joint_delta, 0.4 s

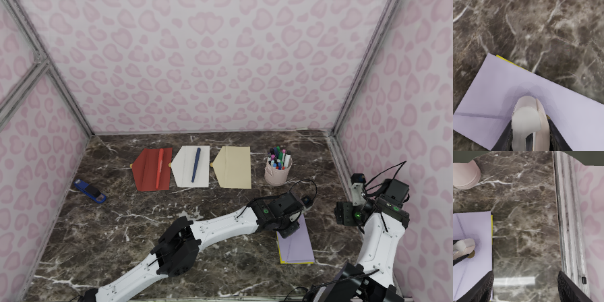R joints -39 70 53 -47 -19 -32, 256 -444 157, 51 -2 -86, -5 -100 0, 71. L joints -65 155 138 -37 -2 0, 280 -289 38, 28 -52 -80, -89 -45 -2, 34. Camera -106 -57 917, 63 -1 -78, -2 -100 0

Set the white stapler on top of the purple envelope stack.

R500499500497504501501 L498510485528517513513
